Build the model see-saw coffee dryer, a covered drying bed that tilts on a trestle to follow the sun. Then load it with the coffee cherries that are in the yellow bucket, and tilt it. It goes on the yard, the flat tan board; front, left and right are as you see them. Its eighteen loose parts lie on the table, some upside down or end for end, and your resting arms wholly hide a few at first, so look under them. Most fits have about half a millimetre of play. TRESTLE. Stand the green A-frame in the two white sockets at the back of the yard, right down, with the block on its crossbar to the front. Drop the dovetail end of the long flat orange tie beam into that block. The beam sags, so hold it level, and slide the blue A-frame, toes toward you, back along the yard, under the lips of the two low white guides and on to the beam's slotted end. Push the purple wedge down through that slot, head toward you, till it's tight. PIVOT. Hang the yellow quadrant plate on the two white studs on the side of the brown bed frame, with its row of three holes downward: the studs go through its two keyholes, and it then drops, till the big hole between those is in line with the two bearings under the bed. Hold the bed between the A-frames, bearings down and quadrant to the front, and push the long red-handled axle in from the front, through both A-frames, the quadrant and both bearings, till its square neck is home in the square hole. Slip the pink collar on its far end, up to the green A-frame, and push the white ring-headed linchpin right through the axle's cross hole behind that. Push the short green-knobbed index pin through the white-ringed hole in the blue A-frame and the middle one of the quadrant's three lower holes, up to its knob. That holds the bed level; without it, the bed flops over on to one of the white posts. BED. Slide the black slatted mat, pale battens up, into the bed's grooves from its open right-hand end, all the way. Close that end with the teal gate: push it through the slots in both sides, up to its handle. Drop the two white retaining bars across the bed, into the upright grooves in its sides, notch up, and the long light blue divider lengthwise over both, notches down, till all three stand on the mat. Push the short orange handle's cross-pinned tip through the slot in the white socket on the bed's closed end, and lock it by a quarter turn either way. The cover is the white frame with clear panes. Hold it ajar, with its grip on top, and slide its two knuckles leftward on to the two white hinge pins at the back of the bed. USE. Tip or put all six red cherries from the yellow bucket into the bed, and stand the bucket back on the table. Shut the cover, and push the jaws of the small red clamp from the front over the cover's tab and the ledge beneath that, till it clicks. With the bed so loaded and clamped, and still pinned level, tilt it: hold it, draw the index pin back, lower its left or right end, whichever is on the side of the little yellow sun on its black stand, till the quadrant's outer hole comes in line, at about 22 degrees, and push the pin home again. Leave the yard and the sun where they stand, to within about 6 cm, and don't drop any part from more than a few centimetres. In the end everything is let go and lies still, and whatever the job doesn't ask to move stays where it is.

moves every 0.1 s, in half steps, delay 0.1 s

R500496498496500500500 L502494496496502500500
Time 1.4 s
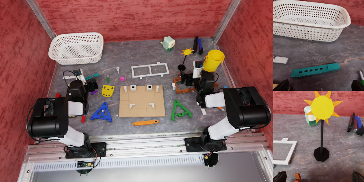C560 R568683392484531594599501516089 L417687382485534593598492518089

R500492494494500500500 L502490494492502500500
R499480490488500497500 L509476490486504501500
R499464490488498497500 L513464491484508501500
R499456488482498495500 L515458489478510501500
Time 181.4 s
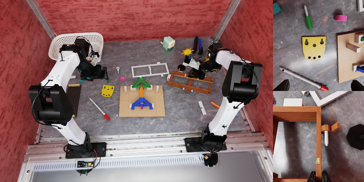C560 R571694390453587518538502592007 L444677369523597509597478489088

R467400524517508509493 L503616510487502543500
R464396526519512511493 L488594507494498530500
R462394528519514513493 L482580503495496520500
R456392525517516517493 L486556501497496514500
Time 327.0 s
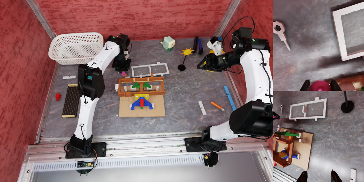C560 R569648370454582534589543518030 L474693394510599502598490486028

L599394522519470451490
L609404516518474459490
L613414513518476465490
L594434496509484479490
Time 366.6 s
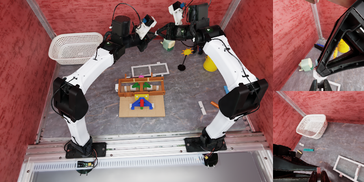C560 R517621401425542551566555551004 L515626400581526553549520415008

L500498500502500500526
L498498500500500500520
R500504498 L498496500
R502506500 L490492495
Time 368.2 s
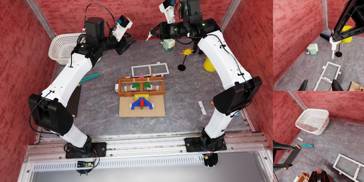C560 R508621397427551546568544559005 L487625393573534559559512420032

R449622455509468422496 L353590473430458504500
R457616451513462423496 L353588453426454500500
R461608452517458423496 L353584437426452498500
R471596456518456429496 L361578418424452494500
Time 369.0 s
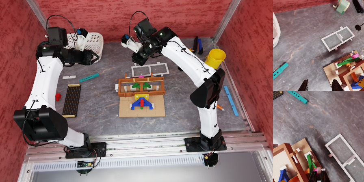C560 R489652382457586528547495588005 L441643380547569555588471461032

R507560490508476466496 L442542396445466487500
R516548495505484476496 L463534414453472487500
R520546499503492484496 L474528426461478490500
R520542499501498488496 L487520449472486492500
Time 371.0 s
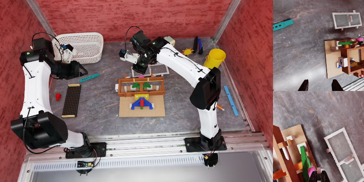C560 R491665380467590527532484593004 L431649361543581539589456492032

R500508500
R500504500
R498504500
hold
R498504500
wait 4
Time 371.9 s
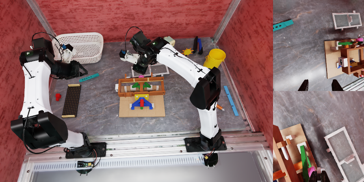C560 R491665380468591527533484593004 L431649362543581540589456492032

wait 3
R502506500
R504510500500498498496
R508512500
R510512501502498496496
R508506502
R506498502
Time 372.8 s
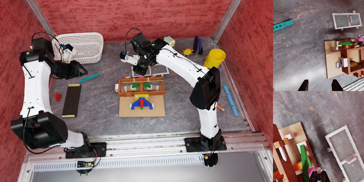C560 R492668380469591526533484593004 L430649362543581540589456492032

R506492502
R506492502
R506492500
R506492500
R506492500
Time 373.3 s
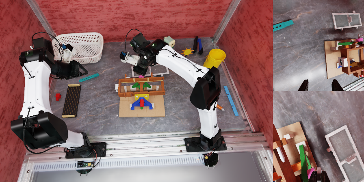C560 R492668380469591527533484593004 L430649362543581540589456492032

R506492500
R504490498
R504490498
R504492498
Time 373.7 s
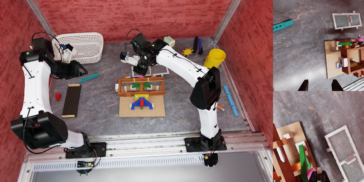C560 R492668380469591527532483593004 L430649362543581540589456492032

R502496498
hold
R498504496
R498504496
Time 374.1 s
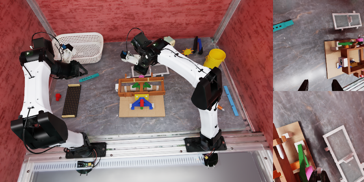C560 R493667381469591528532482593004 L430649362543581540589456492032

R498504498
R498504498
R496502498
R496502500
R498502500
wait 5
R496502500
R494504500
R494502500
R496502502
R496502502
R496502502
R496502502
R496502502
R496502502
R496504502
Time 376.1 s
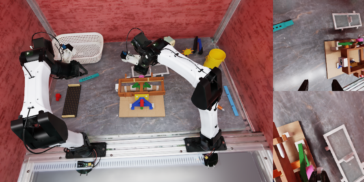C560 R493667380469591528532482593004 L430649362543581540589456492032

R498506500
R498506500
R498504500
hold
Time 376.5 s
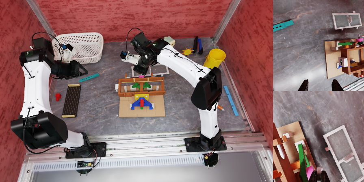C560 R493667380469591528532482593004 L430649362543581540589456492032

hold
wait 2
R500500500502500498496
R500502500
hold
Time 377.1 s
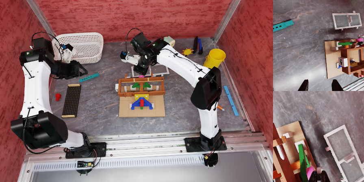C560 R493668380470591528532482593004 L430649362543581540589456492032

R502502502
R504504502
R506506502
R506508502
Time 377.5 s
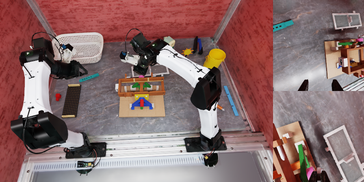C560 R492667380470591528532482593004 L430649362543581540589456492032

R508510500
R510512499
R510512499
R510510499
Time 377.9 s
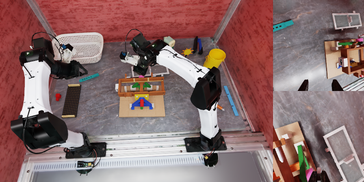C560 R492668381469591529532481593004 L430649362543581540589456492032

R512508497
R510506497
R510502497
R510498497
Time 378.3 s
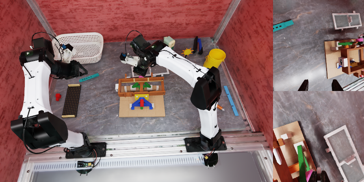C560 R492670381470591528532482593004 L430649362543581540589456492032

R508498496
R508496496
R508494496
R508492496
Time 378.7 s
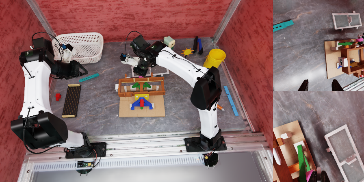C560 R492671380470591528532482593004 L430649362543581540589456492032

R506490498
R504486500
R504486500
R504488500
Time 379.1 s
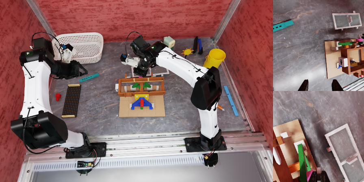C560 R493671380470591528531482593004 L430649362543581540589456492032

R504490500
R504494500
hold
R502504500
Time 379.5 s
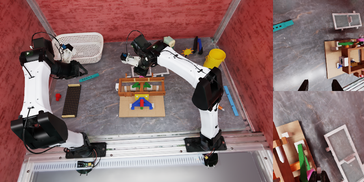C560 R493669380469591528532481593004 L430649362543581540589456492032

R502504500
R502504500
R502504500
R502504500
R502504500
hold
R502504500
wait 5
R498500498
R496496498
R494492498
R494490500
R492492500502500500496
R490496501
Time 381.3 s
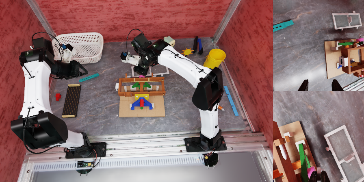C560 R493667380469591528531482593004 L430649362543581540589456492032

R490496503502502500496
R490494505502502500496
R492492508504504500496
R492494508502506500496
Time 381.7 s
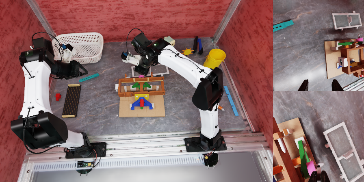C560 R495667379471592528532481593004 L430649362543581540589456492032

R492502508
R490506507
R488508507
R488510507
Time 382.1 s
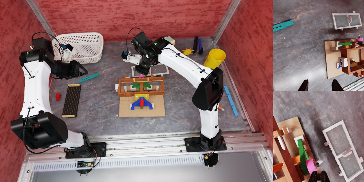C560 R496666379473592529533481593004 L430649362543581540589456492032

R486510507
R486510507
R486510505
R486510505
R486510505
R488510505
R490512501
R494512500
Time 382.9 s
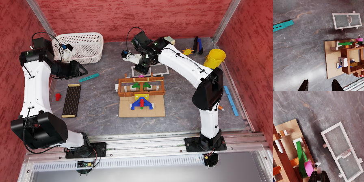C560 R495665381472591530535480592004 L430649362543581540589456492032

R498508498
hold
hold
hold
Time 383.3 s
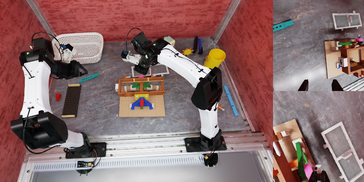C560 R494667381472591530535481592004 L430649362543581540589456492032

R496500498500496498496
R492502496
R488502495498494500496
R486500495498492500496
R488496497500494500496
R490494497500494500496
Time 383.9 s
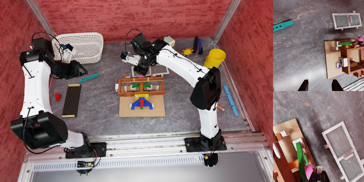C560 R494668381473592529534481592004 L430649362543581540589456492032

R490494497500494502496
R490492497500494502496
R490492497500494502496
R490494497500494502496
R490494497
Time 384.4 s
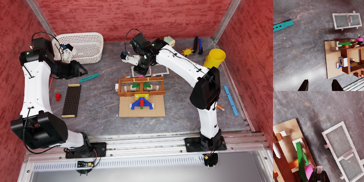C560 R494668381473592529534481592004 L430649362543581540589456492032

R490492497
R492494498
R492494498
R494496498
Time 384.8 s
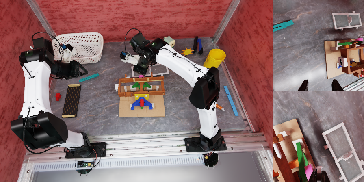C560 R493668381473592529532481593004 L430649362543581540589456492032

R496496498
R496498498
R504498502
R508500506
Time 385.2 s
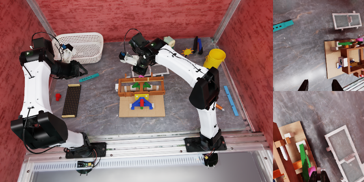C560 R492668380471592527531482593004 L430649362543581540589456492032

R508500506
R508500506
R506500504
R506500502
R506500502
R504500502
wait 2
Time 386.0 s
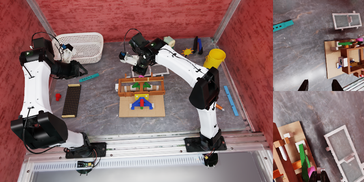C560 R492668380471592528531482593004 L430649362543581540589456492032

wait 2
R504500502
R506498504498502500496
R506498504
R506498504
R504500502
R504500502
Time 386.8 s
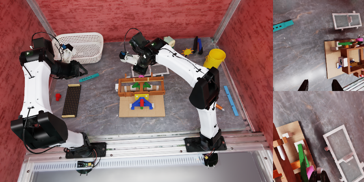C560 R492667381471592528532481593004 L430649362543581540589456492032

hold
R502504500
R502506498
R500504498
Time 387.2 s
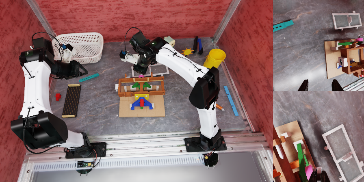C560 R493667381472592528532481593004 L430649362543581540589456492032

R500504498
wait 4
R498504498
R500504498
R500504498
R500506498
R500506498
R500504500
hold
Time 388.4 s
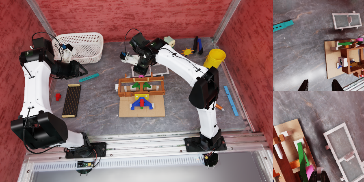C560 R493669381473592527532482593004 L430649362543581540589456492032

R500498502
R502500500
R500500500500500500496
hold
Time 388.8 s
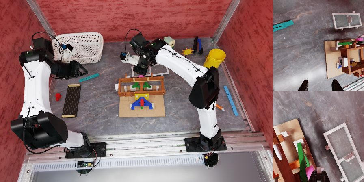C560 R493669381472592527532482593004 L430649362543581540589456492032

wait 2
R502502500500500502496
R504504502500498504496
R504508502
R506512500
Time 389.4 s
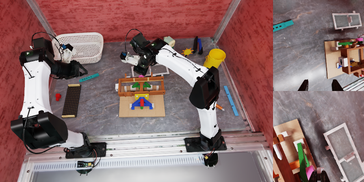C560 R493669381471592527532483593004 L430649362543581540589456492033

R506516500
R508520500
R510526501
R500500500500500500496
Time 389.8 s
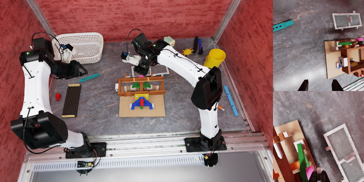C560 R494669381469591528533483593004 L430649362543581540589456492033

hold
hold
hold
R504506500498500496496
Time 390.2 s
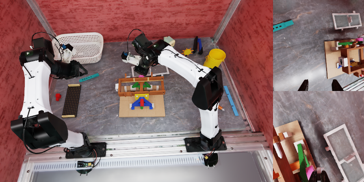C560 R494669381469591528533483593004 L430649362543581540589456492033

R510510501496500494496
R508508496496498494496
R508508494498498494496
R506510492
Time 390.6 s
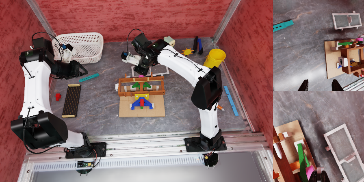C560 R494669381469591527533483593004 L430649362543581540589456492033

R502512492
R502512496
R502512500
R504512504
R506510506
R508510504
R510508503
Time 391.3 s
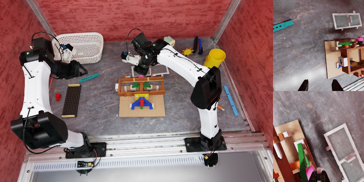C560 R494669381470592527533484593004 L430649362543581540589456492033

R510508501
R508508496
R506510496
R504510498
R506510498
R506510498
R506510498
R506510498
R504510498
R506510498
R504510498
R504510496
R504508498
R504506500496500496496
R506510500
R508514500
R510518501
R512522501
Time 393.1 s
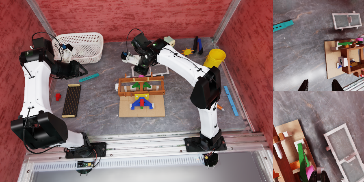C560 R494669381470592526532484593004 L430649362543581540589456492033

R514528501
R516534501
R516532503496502494496
R518538503494502494496
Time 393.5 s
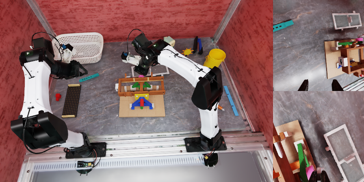C560 R494669381469591527532483593004 L430649362543581540589456492033

R520544501494502494496
R522548501494502494496
R500500500500500500496
R500500500500500500496
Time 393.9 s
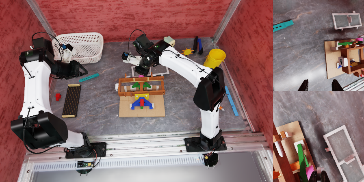C560 R494669381467590528531482593004 L430649362543581540589456492033

R502500500
hold
R506502500496502498496
R510504501492504496496
R510504499494504496496
R508504494494504496496
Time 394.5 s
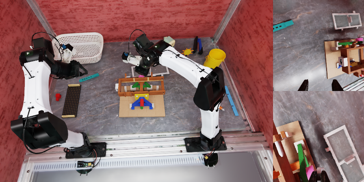C560 R494669381467590528531483593004 L430649362543581540589456492033

R506506496496504496496
R502508496496504496496
R502508500494504496496
R502508502494504498496
R504506504494504498496
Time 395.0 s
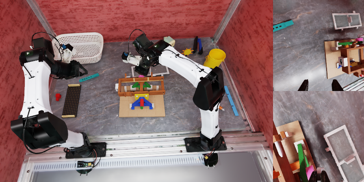C560 R494669381467590527531483593004 L430649362543581540589456492033

R508506506
R510504505
R514504505
R512504501
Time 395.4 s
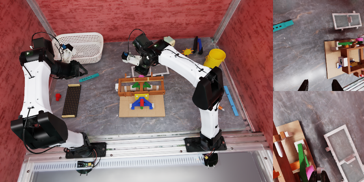C560 R494669381468591527531484594004 L430649362543581540589456492033

R510504497
R506506498
R506506498
R506506498
R506506498
R506506498
R506506498
R506506498
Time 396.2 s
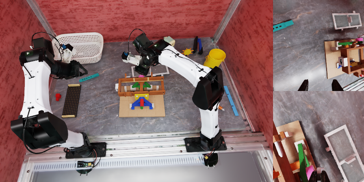C560 R494669381467591527532484594004 L430649362543581540589456492033

R504506498
R504506498
R504506498
R504506500496502494496
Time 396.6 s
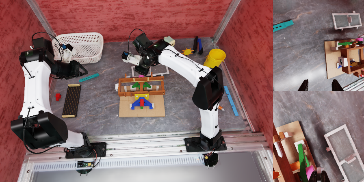C560 R494669381467591527532484593004 L430649362543581540589456492033

R502506502494502492496
R506510502494502492496
R508514502
R510518501
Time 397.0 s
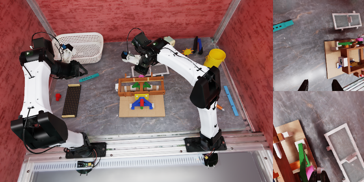C560 R494669381469592525533486593004 L430649362543581540589456492033

R512522501
R514528501
R516532501
R500500500500500500496
hold
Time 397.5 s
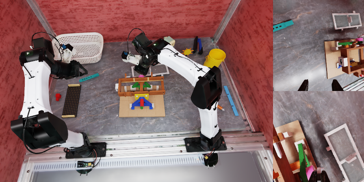C560 R494669381468591526533485593004 L430649362543581540589456492033

hold
hold
hold
hold
